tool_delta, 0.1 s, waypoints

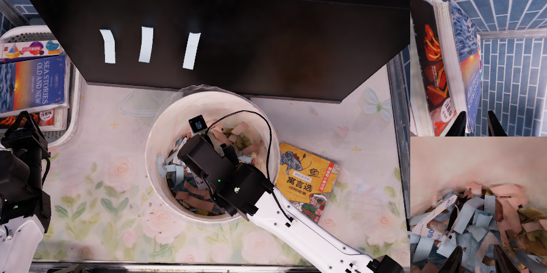R 5 775 148, -18 88 44, 92 -1 40, 36. L -422 761 236, -26 28 92, -3 -96 28, 23. Camera 938, 0 97 25, 100 0 0

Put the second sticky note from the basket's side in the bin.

R553501403493522510501 L501500500500500500501
